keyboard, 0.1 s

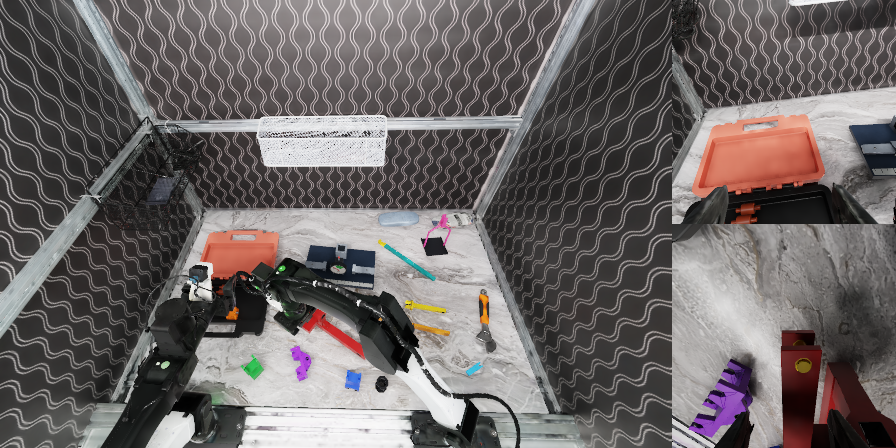R -121 783 318, 2 100 -1, 58 0 81, 50. L -319 646 384, 8 20 98, 99 8 -10, 69. Camera 870, -2 75 66, 100 3 0

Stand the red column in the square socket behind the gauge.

R> f3 x1
